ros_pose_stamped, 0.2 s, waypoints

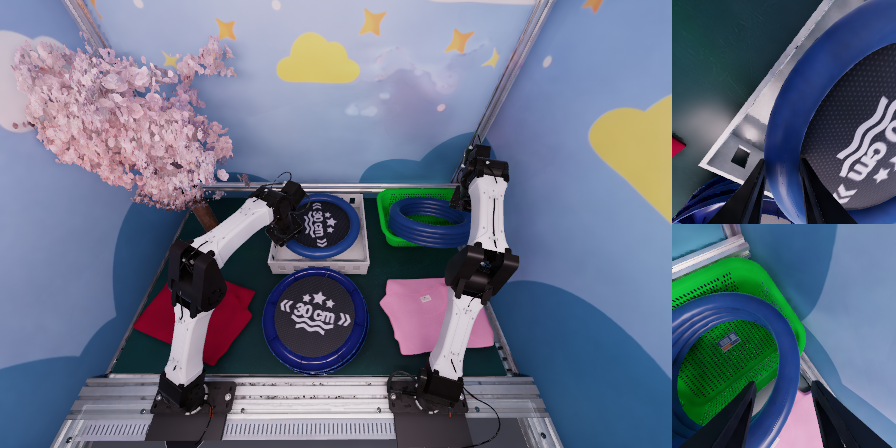R 476 -498 222, 27 -43 -86, -58 -79 22, 60. L 431 98 118, 22 2 -97, 64 -76 13, 36. Camera -53 -55 795, 63 -1 -77, 0 -100 1
right_pose: {position: {x: 0.4761, y: -0.4976, z: 0.2225}, orientation: {x: 0.924, y: -0.276, z: 0.196, w: 0.176}}
right_gripper: {position: 0.0596}
left_pose: {position: {x: 0.4309, y: 0.0981, z: 0.1177}, orientation: {x: 0.931, y: 0.348, z: 0.110, w: 0.028}}
left_gripper: {position: 0.0362}

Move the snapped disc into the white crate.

right_pose: {position: {x: 0.4777, y: -0.5168, z: 0.1894}, orientation: {x: 0.939, y: -0.242, z: 0.168, w: 0.175}}
right_gripper: {position: 0.0611}
left_pose: {position: {x: 0.4368, y: 0.0950, z: 0.0768}, orientation: {x: 0.930, y: 0.348, z: 0.116, w: 0.037}}
left_gripper: {position: 0.0176}
